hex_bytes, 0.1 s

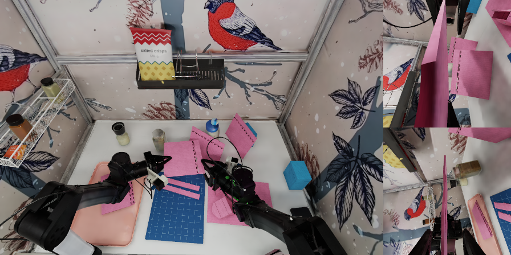R 35 677 411, -70 11 71, -3 98 -18, 41. L -106 680 443, 90 7 43, 0 99 -15, 3. Camera 875, -1 74 67, 100 2 0

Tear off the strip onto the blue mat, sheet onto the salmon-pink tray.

8397EE83080E7D28008F4800800800800800800FFF
